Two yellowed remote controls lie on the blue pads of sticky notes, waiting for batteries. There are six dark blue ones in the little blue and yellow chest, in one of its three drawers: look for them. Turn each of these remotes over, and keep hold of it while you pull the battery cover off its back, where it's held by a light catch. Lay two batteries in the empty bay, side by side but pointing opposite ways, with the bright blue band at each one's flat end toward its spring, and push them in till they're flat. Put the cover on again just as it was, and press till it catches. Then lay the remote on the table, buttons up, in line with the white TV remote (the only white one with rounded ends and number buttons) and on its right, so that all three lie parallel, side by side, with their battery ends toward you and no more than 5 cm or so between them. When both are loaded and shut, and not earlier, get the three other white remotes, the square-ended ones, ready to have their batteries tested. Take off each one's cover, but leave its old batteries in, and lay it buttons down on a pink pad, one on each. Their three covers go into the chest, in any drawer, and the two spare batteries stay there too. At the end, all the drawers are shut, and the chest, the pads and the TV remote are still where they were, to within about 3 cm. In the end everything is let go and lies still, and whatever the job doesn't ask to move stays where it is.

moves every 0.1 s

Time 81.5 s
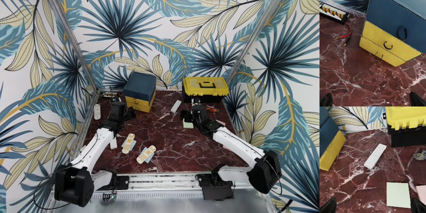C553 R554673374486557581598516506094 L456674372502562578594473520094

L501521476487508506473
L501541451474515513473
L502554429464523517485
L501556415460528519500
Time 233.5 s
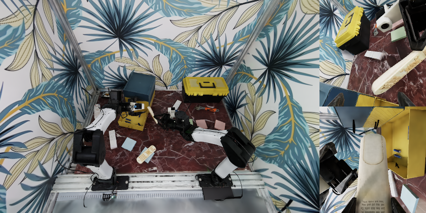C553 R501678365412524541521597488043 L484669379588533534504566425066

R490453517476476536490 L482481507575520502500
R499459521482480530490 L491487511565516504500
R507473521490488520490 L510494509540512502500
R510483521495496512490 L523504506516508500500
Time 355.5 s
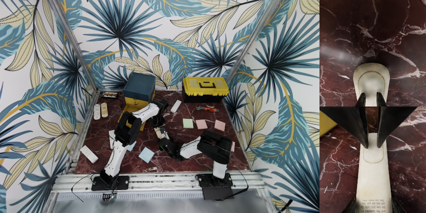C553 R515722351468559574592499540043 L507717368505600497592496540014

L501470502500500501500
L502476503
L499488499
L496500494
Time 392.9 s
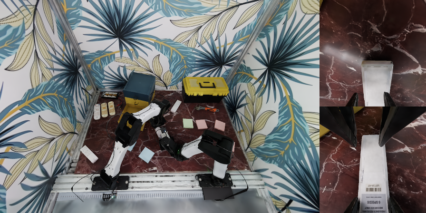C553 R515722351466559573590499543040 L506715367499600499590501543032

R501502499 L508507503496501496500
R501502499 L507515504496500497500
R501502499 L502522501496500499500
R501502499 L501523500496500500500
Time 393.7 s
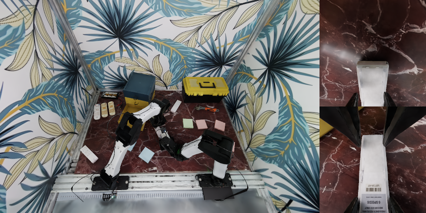C553 R515722351466559573590499543040 L508716368501600497590500544032

L502515500497501499500
L502515500497501499500
L501514499497500500500
L501509499
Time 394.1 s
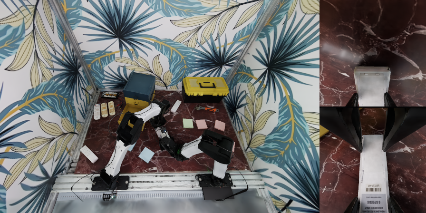C553 R515722351466559573590499543040 L508719368501600495590501544032

L501503500
hold
hold
L500501500500500500494
L500501500500500500494
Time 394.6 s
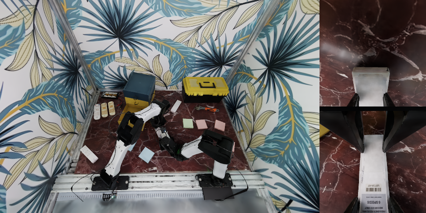C553 R515722351466559573590499543040 L508719368502600495590500544028

L500501500500500500489
L499501499499500500489
L500501500500500500489
L500501500500500500494
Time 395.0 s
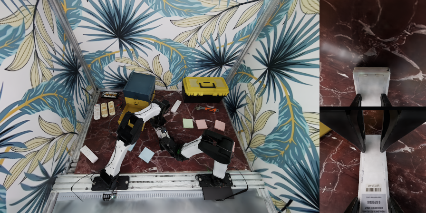C553 R515722351466559573590499543040 L508719368502600495590500543024

L500501500500500500494
L511495508507501487494
L521489516515501475504
L515487512516500472500
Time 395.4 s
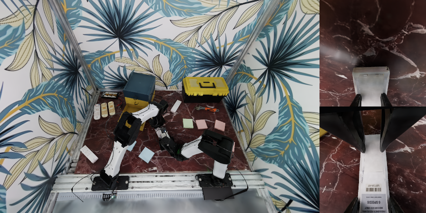C553 R515722351466559573590498543039 L508719368511599500589490544024

L510485510515500472500
L501485501508499483500
L491485493501499494500
L487481488494500509500
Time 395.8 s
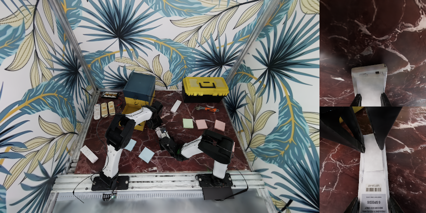C553 R515722352466559573590498543039 L508718367525597506586475543024

L483477483489500520500
R501496500 L485475486487501525500
R503492500 L488481489488501526500
R501489500 L496485493492501518500
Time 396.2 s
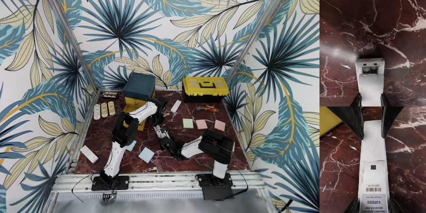C553 R516721351467560573590498543039 L508713368509600497590493544024

R499485501501501501490 L501484498497501511500
R498486502 L499484499499500506500
R496487503502501503490 L498486499501499504500
R496488503502501503490 L496489497501499503500
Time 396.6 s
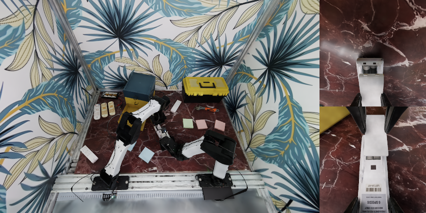C553 R516721351467561572590497543039 L508711369504600494590499543024

R496488503502501504490 L496491497501499503500
R495488503502501504490 L497491498
R495488503503501504490 L498491498
R495488503503501503490 L499491499
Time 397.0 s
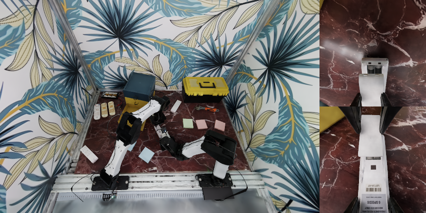C553 R517721351468562572590497543039 L507711368502600493590501544024

R496490503503501503490 L500491500
R495490503503501503490 L501492501
R495490504503501503490 L501493502
R495490504503500503490 L501493502
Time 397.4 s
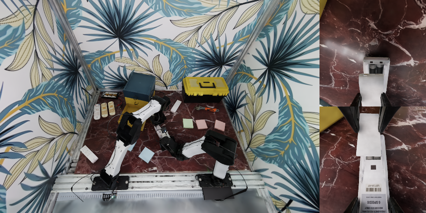C553 R517721350468562572590496543039 L507710368501600493590502544024

R495490504503500503490 L501494502
R495491504503500503490 L501495501
R495491504503500503490 L501495501
R495491504502500503490 L501495501
R495491504502501504490 L501496501
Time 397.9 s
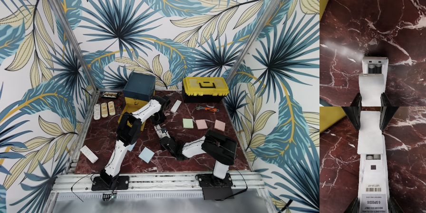C553 R517720351468562572590497543040 L507710368501600494590501544024

R496492504502501503490 L501497500
R497494503502500503490
R498496502
R499498501
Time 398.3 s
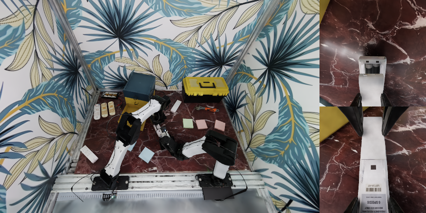C553 R515719351466560573590498543040 L508709368502600495590501544024

hold
hold
R502502499
R503502499
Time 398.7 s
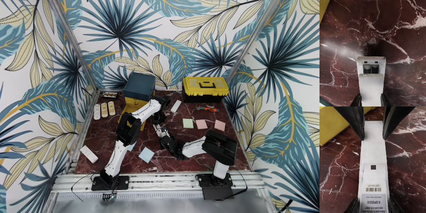C553 R515718351466559573590499543040 L508709368502600495590501544024

R503503499
R503503499
R502502499
R501501500
R501501500
hold
L497480498
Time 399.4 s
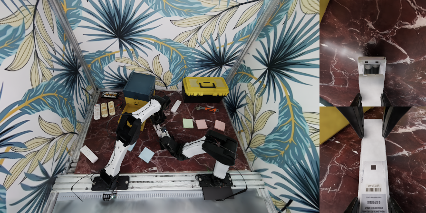C553 R515718351466559573590499543040 L508709368502600495590501544024

L494460495
L485441501505498494500
L476433507509496489500
R507497497497501495490 L459442515514494487500
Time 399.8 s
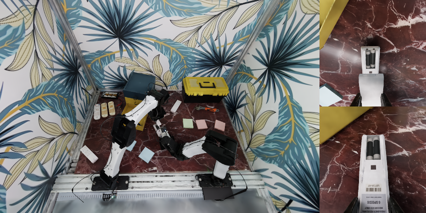C553 R516718351466559573590498543040 L505691369509600504588490546024

R513493493495501490490 L447458525517493488500
R517471497496502491490 L436484533519493495500
R516451503498504493490 L433498540522494500500
R538459512500511497490 L430510546524495509500
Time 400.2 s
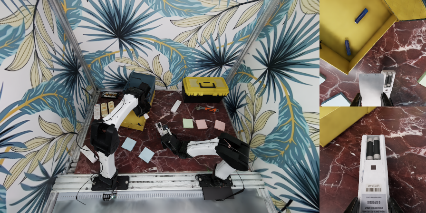C553 R519707351469561573591496542040 L482683375512597521582478553024

R562477518501517497490 L425514550526496516500
R585502522498524496490 L431525551525500523500
R592515521496527495490 L436535548522503528500
R586512521497528498490 L454548539515508528500
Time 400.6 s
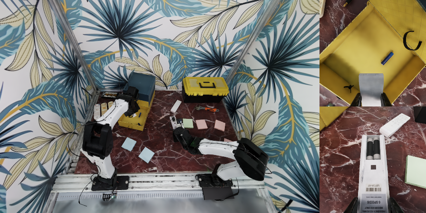C553 R543703359488560579598494519040 L461693383493592538585486551024

R582506522499530502490 L467556531510511527500
R580502522501531504490 L483556522505508517500
R580502522502532505490 L492555513501504508500
R577504517502530505490 L496541508499501504500
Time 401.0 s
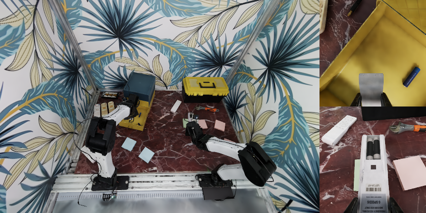C553 R570704367513560579599497486040 L456708386482590540590498544024

R573504515503528504490 L496529505499500503500
R556505508502521503490 L495521504
R540506504501515502490 L494518501498500503500
R520506501500508501490 L494517500498500503500
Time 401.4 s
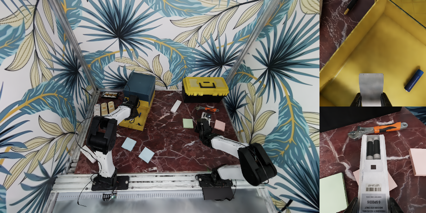C553 R589705370530559575593498464040 L456710387482589541590498544024

R508505500500504501490 L494517500498500503500
R502504501 L494517500498500503500
R501504501 L494516500498500503500
R501504501 L494516501498500503500
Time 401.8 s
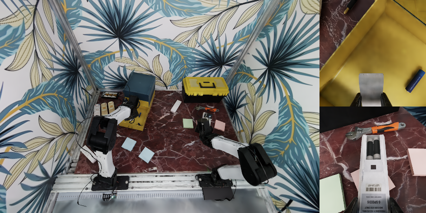C553 R590705370531559575593499463040 L456711387482589541590498544024

R501504501 L495514500498500503500
R501504500 L496509500
R501504500 L497503501
R501502500 L498499502
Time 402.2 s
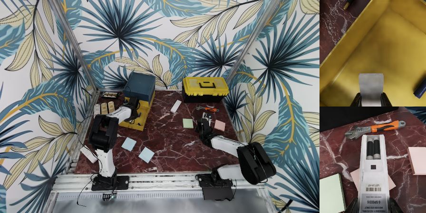C553 R590706370531559574593499462040 L455714387480590539590501543024

hold
hold
hold
hold
L501500500500500499514
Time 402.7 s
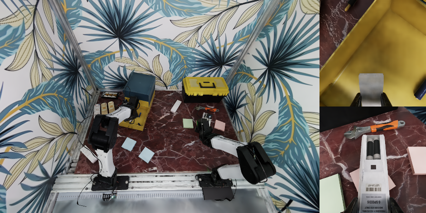C553 R590706370531559574592499462040 L455714387480590540590501544025

L501500500500500499513
L501500500500500499509
hold
hold
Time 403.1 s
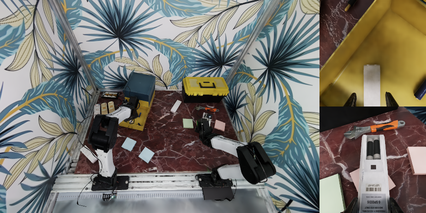C553 R590706370531559574592499462040 L455714387480590540590501544036

hold
L500485495498500500500
L499470491496501500500
L497452488496502499500
L495435488498502498500
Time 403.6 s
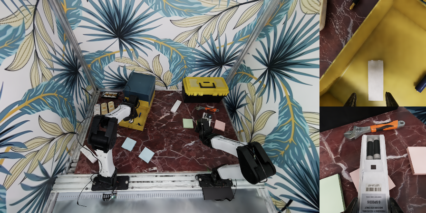C553 R590706370531559574592499462040 L454709385479591535590504543036

L479442471498503497527
L465457454496503496527
L453477438494501497514
L451490432493500497500
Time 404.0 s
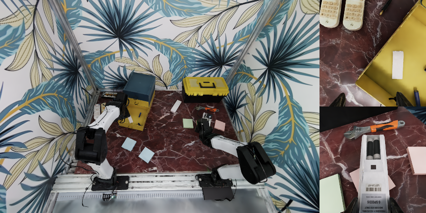C553 R590706370531559574592499462040 L441696373481592534589502546062

L455496434495499497500
L457496438498498497500
L458498441501496497500
L459500443503495497500
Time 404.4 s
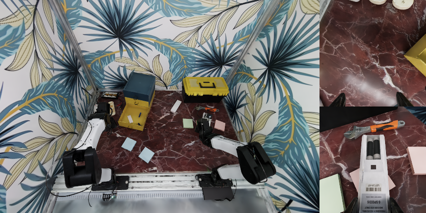C553 R590706370531559574592499462040 L424697351479593529584502554062

L460504445504492498500
L460506448506490500500
L460509452507488502500
L458510455509487504500
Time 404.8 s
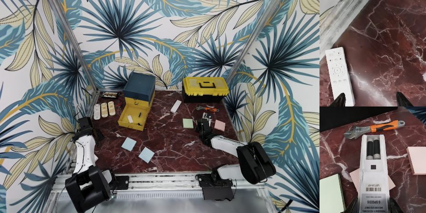C553 R590706370531559574592499462040 L409701331474593527572500569062

L462515461508487506500
L464520466507488507500
L482524480504494504500
L495525490501498500500
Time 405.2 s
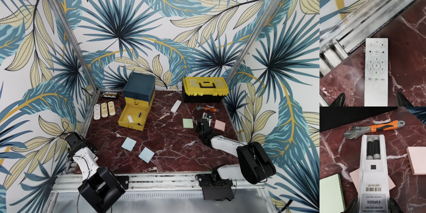C553 R590706370531559574592499462040 L400710316466592522559502581062

L502513503502502500500
L501504506503503500500
L500498508504503501500
L500497507504502501500
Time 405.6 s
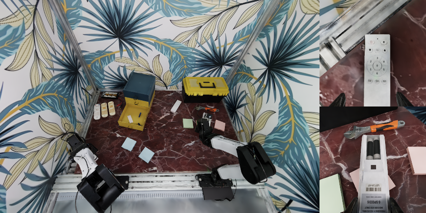C553 R590706370531559574592499462040 L400712316467592522559502580062

L501498506503502501500
L502498505503502500500
L502499504
L502499503
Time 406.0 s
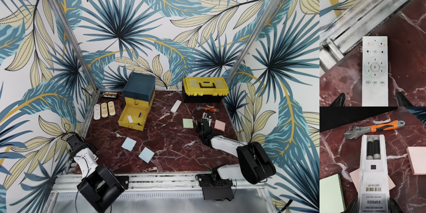C553 R590706370531559574592499462040 L400712317467591524560501580062

L501499502
hold
hold
hold
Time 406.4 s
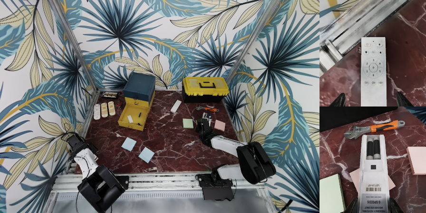C553 R590706370531559574592499462040 L400712317467591525560500580062

hold
R498504507505500501490 L496506504502500502500
R495508513510500502490 L493511509504500504500
R495521511508500501490 L494519508503500503500
R496527507505500500490 L496523506
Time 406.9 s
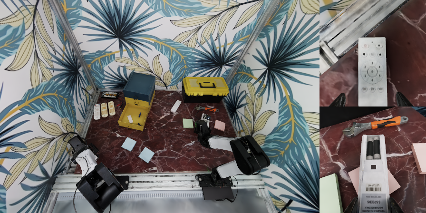C553 R590713371532558575592500461040 L400717318466590527561500579062

R497525502502500499490 L500520502500499500500
R499522498499500499490 L502517499498499499500
R499511498 L500509500
R498503500 L499505500
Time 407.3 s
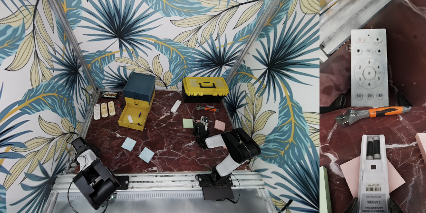C553 R590720371533558574592498460040 L401722318468591526562500579062

R498502498 L499502500
R498502498
R498502498
R498502498 L499502499
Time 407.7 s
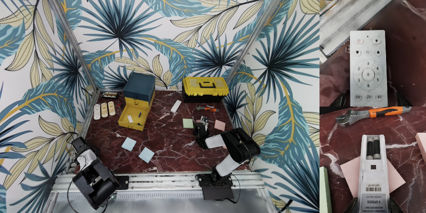C553 R590720371533558574592498460040 L401722318467591526562499579062

R498502498 L499502498
R498502498 L499501498
R498502499
R498502499
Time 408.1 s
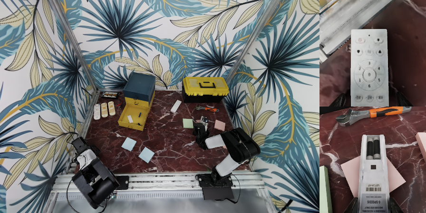C553 R590720371533558575592498461040 L401722318467591525561500579062

R499501499
hold
hold
hold
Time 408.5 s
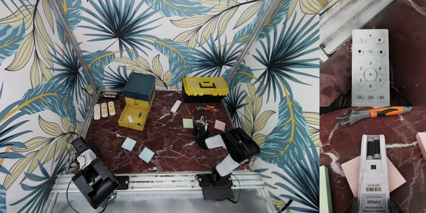C553 R590720371533558575592498461040 L401722318467591525561500580062

R500501499499499500518 L500500500500501500460
R500501499499499500518 L500500500500501500460
R500501499499499500516 L500500500500501500460
L500500501500500500461
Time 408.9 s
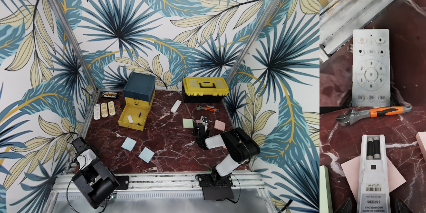C553 R590720371533558575592498461056 L401722318467591525561500580040

L501500501500500500461
L500500500500500500461
R500495498498500500500 L501493499
R500489497497500499500 L502487498499500499490
R500482495497501499500 L505479497499502497490
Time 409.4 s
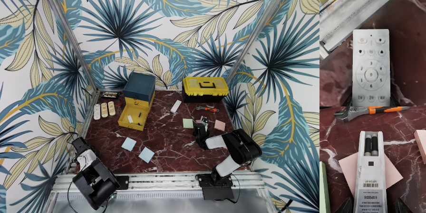C553 R590719369533560573592496461056 L402722317468592524561500579040

R499477495498501499500 L505472500500503497490
R493475493497499502500 L512462510506513499490
R490475491496499505500 L521457517512521500490
R474471490495496521500 L537457526518535503490
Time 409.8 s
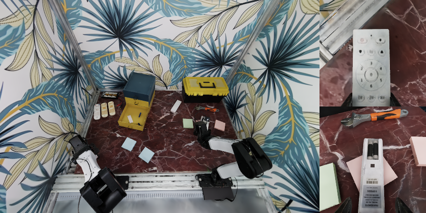C553 R588711367530562572593498463056 L404711319469589533569497572040

R458469491495494537500 L549459533522545505490
R438461491494490549506 L558457541526554510490
R425457491492487555506 L563456544528558514490
R418457491488486555500 L566455544530560517490
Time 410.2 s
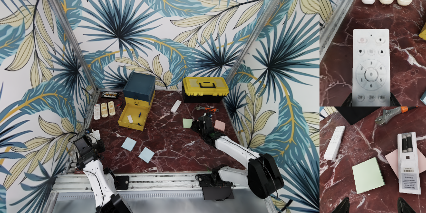C553 R572697367494569573588538471061 L419698331484574566596495529040

R415457491485485554500 L565450545534560520490
R415454490481484552500 L564448544537559521490
R417451491479483551500 L565446543539558522490
R419450490476482548500 L564444540542556522490
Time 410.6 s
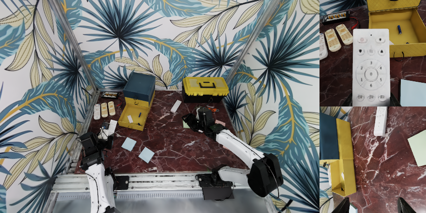C553 R549683366451565558564572474061 L438687343517552584595513473040

R421449489474480546500 L563444536543554522490
R423448488472478543500 L559443532544550520490
R426447488471476540500 L557440529546547519490
R430448487470474536500 L553441525546544517490
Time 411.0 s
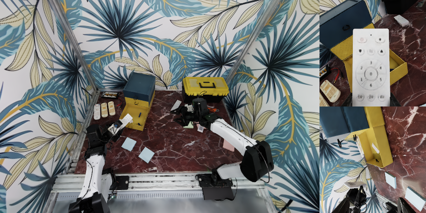C553 R527671365419551530539584462061 L455680353550533580570539440040

R433449486469473533500 L551441523546542516490
R438453486469471528500 L547444521544538513490
R442456485469470525500 L544449518541535511490
R447468490472473520500 L534464513531527507490
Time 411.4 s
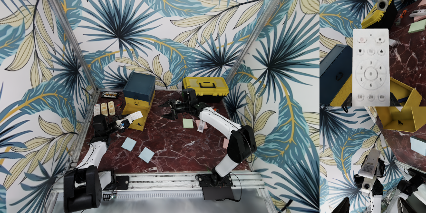C553 R507660364405532496529579445061 L468672362574519565541564435040

R451480492474475515500 L526477509521520504490
R458494494484484509500 L515485503513512502490
R464501494494491504500 L509487501507507500490
R478499494499496503500 L504485500506505500490
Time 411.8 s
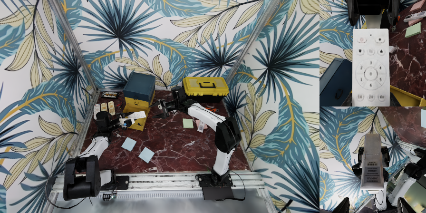C553 R494661362405523477533570436061 L472672364579516559533570437040

R487492498502498503500 L504485500506505499490
R494492505502500503500 L504485500506505499490
R496494506502500502500 L504486499505504499490
R496494506 L504486499505504499490
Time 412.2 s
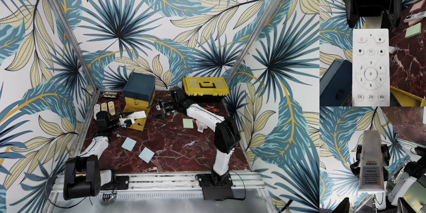C553 R493660361405522476533570437061 L472671364579515559533570437040

R496495506 L503486499505504500490
R497496504 L503487499505503500490
R499499502 L502491499504502500490
L502496499
